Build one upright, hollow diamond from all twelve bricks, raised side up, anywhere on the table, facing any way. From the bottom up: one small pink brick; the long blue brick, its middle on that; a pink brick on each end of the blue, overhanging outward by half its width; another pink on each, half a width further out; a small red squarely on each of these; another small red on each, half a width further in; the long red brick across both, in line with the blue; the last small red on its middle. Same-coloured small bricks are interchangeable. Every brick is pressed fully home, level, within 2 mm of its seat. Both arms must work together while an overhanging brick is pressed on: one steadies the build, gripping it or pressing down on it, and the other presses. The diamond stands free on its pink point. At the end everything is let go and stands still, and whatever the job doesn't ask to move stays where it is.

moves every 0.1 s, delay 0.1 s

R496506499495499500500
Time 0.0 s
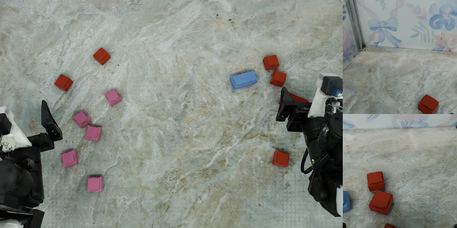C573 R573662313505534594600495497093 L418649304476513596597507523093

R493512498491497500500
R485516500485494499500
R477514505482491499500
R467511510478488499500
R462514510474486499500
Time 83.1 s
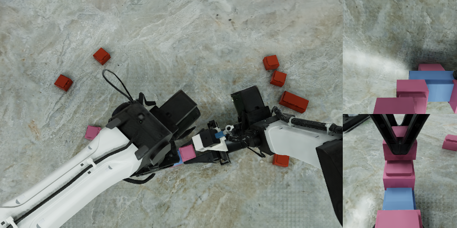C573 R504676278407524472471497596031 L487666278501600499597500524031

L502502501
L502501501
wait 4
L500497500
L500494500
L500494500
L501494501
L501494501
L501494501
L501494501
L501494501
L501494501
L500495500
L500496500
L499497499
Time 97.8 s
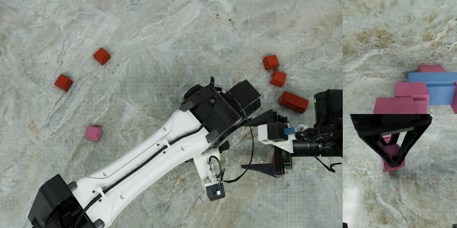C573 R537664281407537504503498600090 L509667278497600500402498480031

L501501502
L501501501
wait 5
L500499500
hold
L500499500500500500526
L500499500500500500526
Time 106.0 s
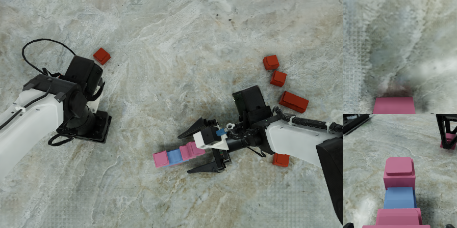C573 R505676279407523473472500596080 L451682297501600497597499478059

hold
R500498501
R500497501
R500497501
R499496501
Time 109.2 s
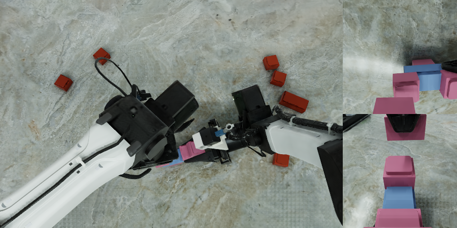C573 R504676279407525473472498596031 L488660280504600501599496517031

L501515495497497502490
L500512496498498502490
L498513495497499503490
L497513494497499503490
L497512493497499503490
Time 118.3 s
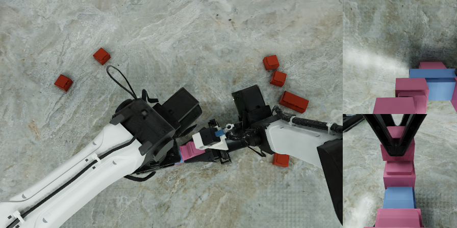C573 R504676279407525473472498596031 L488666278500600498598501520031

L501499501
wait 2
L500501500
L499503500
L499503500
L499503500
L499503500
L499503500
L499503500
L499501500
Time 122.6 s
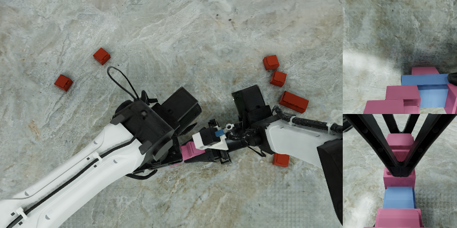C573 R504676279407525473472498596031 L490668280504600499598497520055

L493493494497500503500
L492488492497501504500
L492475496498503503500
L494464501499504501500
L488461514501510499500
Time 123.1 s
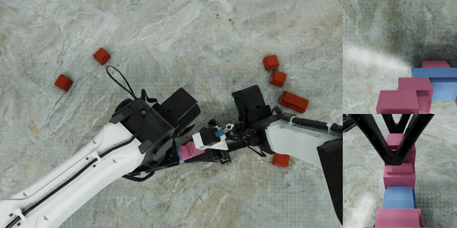C573 R504676279407525473472498596031 L488665278500600495598501519055

L479465523502514498500
L462480536502520499500
L452492545502525499500
L445501551502528499500
L443507555503530499500
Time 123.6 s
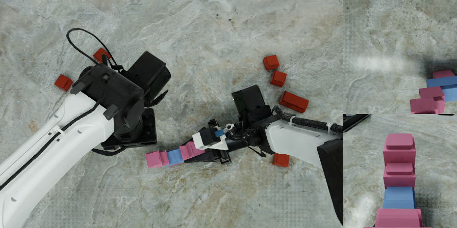C573 R504676279407525473472498596031 L476659290501600496600499503055

L444512556502531499500
L446514557503531499500
L449512556503530499505
L451510554504528499505
L455508550504526499500
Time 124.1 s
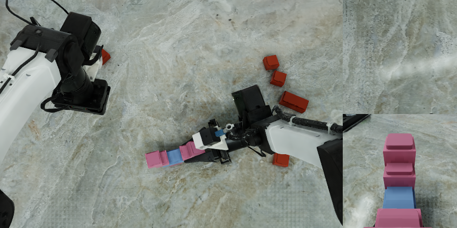C573 R504676279407525473472498596031 L451666309501600494597498475058

L458508544503524500500
L463506537502520500500
L468505532501517501500
L475504525501513501500
L480503520501510501500
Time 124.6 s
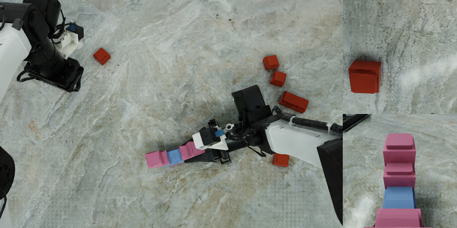C573 R504676279407525473472498596031 L434671327501600497589497454060

L487503512501507500500
L491503509501505500500
L495501506501503500500
L497499506
L498497505
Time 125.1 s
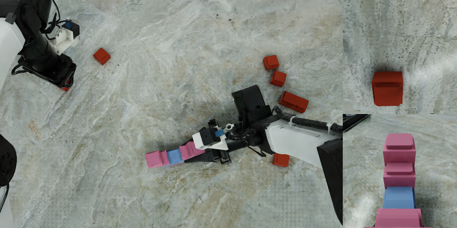C573 R504676279407525473472498596031 L431673328501600496586497449060

L498496504
L498496504
L498497504
L499498503
hold
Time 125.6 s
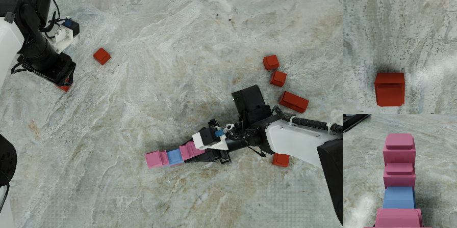C573 R504676279407525473472498596031 L430672330501600498586498449060

hold
hold
hold
L500504502
L499507503502500500500
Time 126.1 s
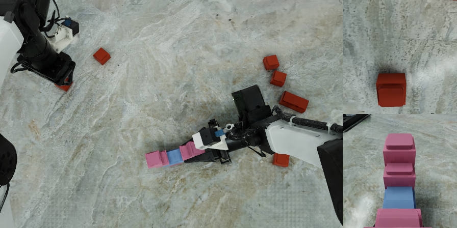C573 R504676279407525473472498596031 L430672330501600497586498449060

L499513504
L499517503
L499516504
L499515504
L499514503501501500500
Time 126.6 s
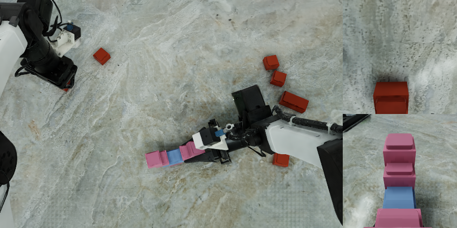C573 R504676279407525473472498596031 L430678330501600497586498449060

L499513502
L499511501
L499511499
L499509499
L499506499
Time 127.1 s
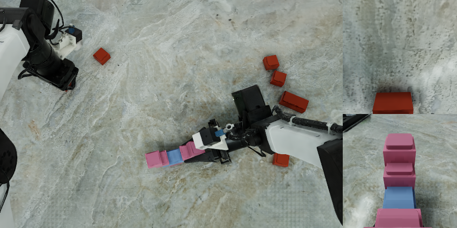C573 R504676279407525473472498596031 L430681330501600497585498448060

L500504500
L500504500
L500503499
L500503499
L500502499
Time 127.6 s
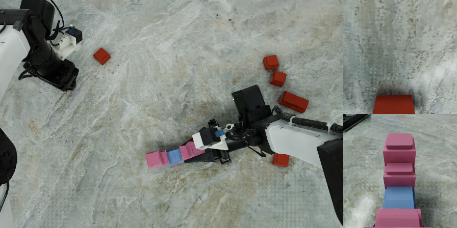C573 R504676279407525473472498596031 L430682330501600497585498448060

hold
hold
hold
hold
hold
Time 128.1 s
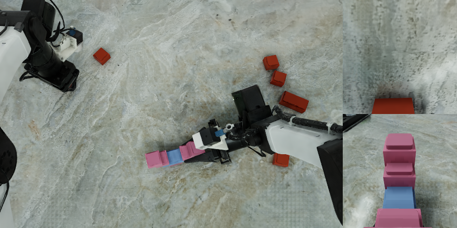C573 R504676279407525473472498596031 L430682330501600497585498448060

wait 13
L500499501500500500460
L500499500500500500460
L500499501500500500460
L500499501500500500471
L500499501500500500471
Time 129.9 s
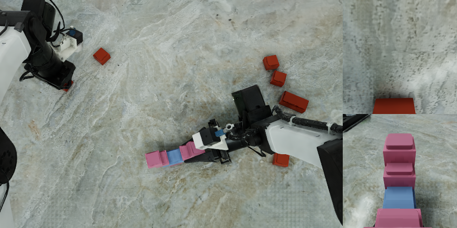C573 R504676279407525473472498596031 L430682330501600497585498448030

L500499501500500500471
L500494499499499500490
L500489497
L503479494498496500490
L506472490498494500490
L518461483500488500490
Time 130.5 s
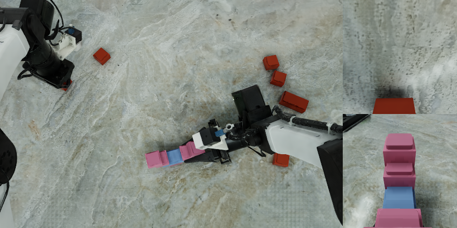C573 R504676279407525473472498596031 L429680329501600496586498449030

L529455475501484500490
L544453461501479500490
L556458451501476500490
L561467443499473500490
L560473442499470500490
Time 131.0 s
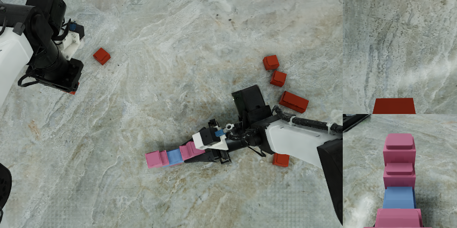C573 R504676279407525473472498596031 L442663319500600499594499465030

L558480444499468500490
L557485444499467500490
L557491443499467500490
L557496442499468500490
L554500445499470500490
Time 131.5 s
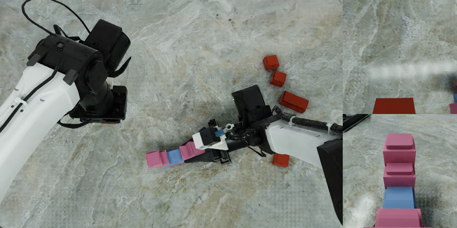C573 R504676279407525473472498596031 L470655295501600498600499498030

L551501450500472500490
L541504462501478499490
L532506470501483499490
L519509482501488499490
L511510491501492499490
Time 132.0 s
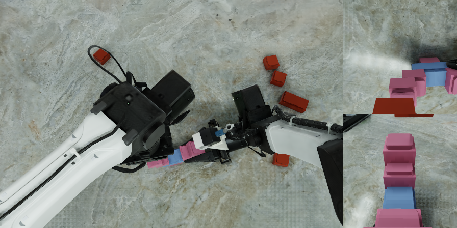C573 R504676279407525473472498596031 L486657280501600498599500516031

L505510496501495500490
L504510496
L502508497
L500508496
L500506496
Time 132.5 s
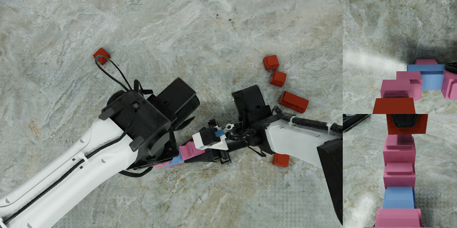C573 R504676279407525473472498596031 L487660280502600499598499521031

L500505496
L500503496
L500503496
L500502496
hold
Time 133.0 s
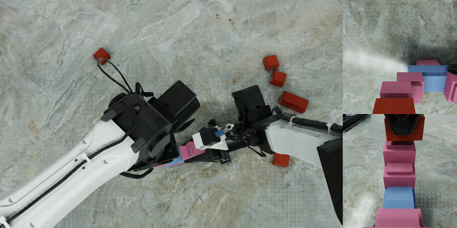C573 R504676279407525473472498596031 L487661279501600499598499521031

hold
hold
hold
hold
hold
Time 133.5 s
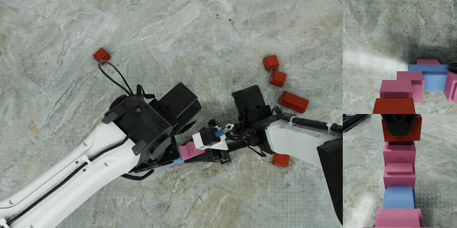C573 R504676279407525473472498596031 L488661279501600499598499522031

hold
hold
L501501499
L502503498
L501503498
L501502499
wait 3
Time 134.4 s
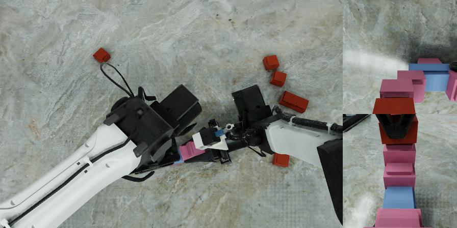C573 R504676279407525473472498596031 L488662278500600499598500521031

L502502501
L502505501
L502504500
L501504500
L501503500
L500503500
L500503500
L500503500
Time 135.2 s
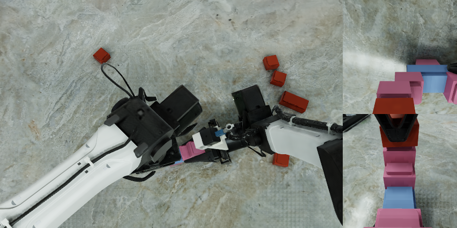C573 R504676279407525473472498596031 L488662279501600500598499522031

L500502500
hold
L500502500
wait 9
L501502500
L502502500
L502502500
L502502500
L502502500
L502502500
L502501501
L502501501
L502501501
hold
hold
L504503501500500498490
L506504502
L507505502
L510505503501501496490
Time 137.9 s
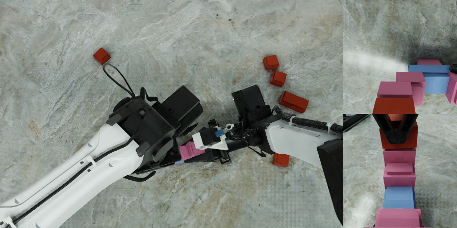C573 R504676279407525473472498596031 L488663278500600499598501522031

L513505504501501495490
L512503504501501495490
L513504504502501495490
L514505505502501494490
L514505505502501494490
L514505505502501494490
L514505505502501494490
L514505505502501494490
L514505505502501494490
L513505505502501494490
L514505505502501494490
L514505505502501494490
L507501503501500497490
L500498501500500500490
L500498501500500500526
L501499500500500499526
L501499500500500499523
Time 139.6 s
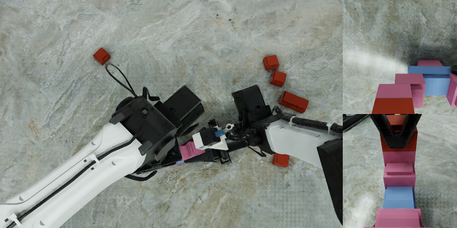C573 R504676279407525473472498596031 L488664279499600498598501522044

L500496499
L499495498
L499495498
L496490496499500500500
L494484494498501502500
L493472497498503501500
L494462501500505500500
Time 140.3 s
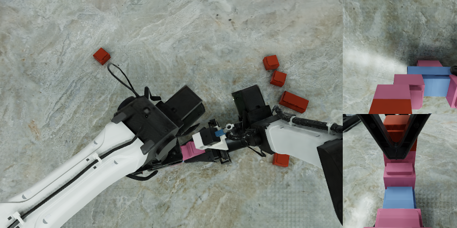C573 R504676279407525473472498596031 L489663279499600498598501522055

L491463515502512499500
L486469526504518498500
L476485546506525498500
L468500561507530499500
L463514571508534500500
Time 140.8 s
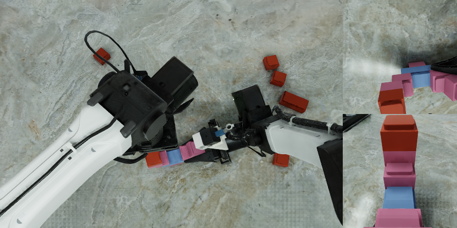C573 R504676279407525473472498596031 L486652288504600503600496506055

L465520575509537499500
L466521576510538498500
L468518577511539497500
L469517576511538496505
L470517574510537496505
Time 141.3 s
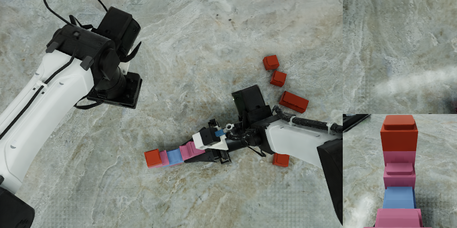C573 R504676279407525473472498596031 L470661315506600508595497470057

L472516567509534497500
L474515561508531497500
L479512547506526497500
L482509536504522497500
L487507524502517498500
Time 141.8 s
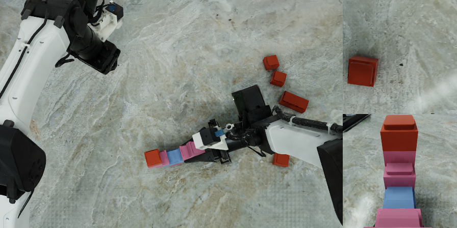C573 R504676279407525473472498596031 L457669341513598515580499439060

L490505518502513498500
L493506511501509498500
L494506508500507498500
L495506505500504499500
L495506503500503499500
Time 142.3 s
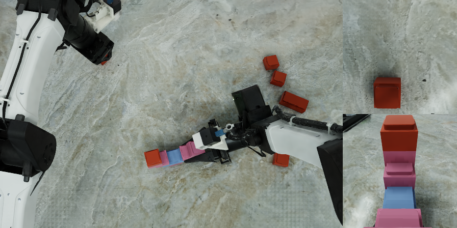C573 R504676279407525473472498596031 L455670347515597518573501432060

L496505499
L496503500
L496500501
L496500502
L496499502
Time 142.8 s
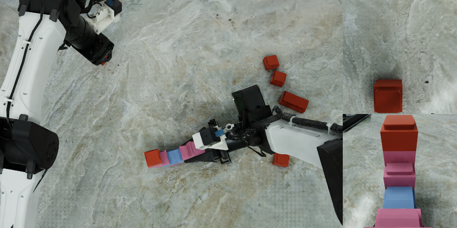C573 R504676279407525473472498596031 L455672347515598515572500431060

L497495504
L497494504502501498500
L499493503
L501493503
L502493502
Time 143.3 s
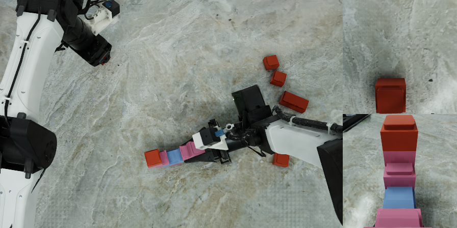C573 R504676279407525473472498596031 L454673347516598515572499431060

L502494502
hold
L500504497
L500507497
L500510496497500501500
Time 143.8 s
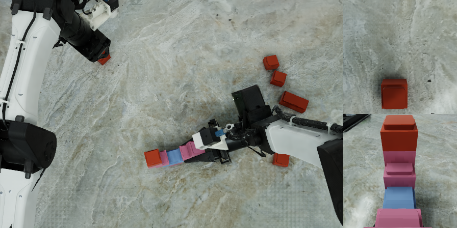C573 R504676279407525473472498596031 L454669348517597519572501430060

L500509498
L500508499
L500505500
hold
L501498501
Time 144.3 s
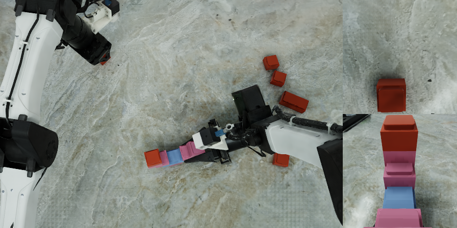C573 R504676279407525473472498596031 L454672347517597516572499430060

L501497501
hold
hold
hold
hold
